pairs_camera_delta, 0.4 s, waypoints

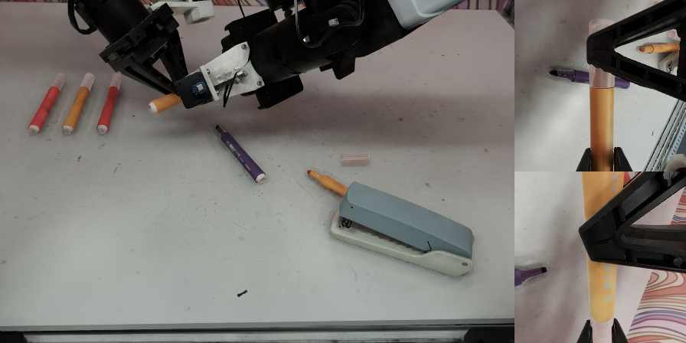R -34 -125 567, -53 3 84, -39 -90 -21, 16. L -94 -99 532, 57 71 43, 58 2 -81, 14. Camera 411, 3 -70 -71

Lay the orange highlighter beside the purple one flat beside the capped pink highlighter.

R: position x=+44 y=-18 z=+2 rotation rx=-0.3 ry=+1.5 rz=-0.2 grip=+17 | L: position x=-9 y=-7 z=+17 rotation rx=+5.6 ry=-6.4 rz=-2.8 grip=-14
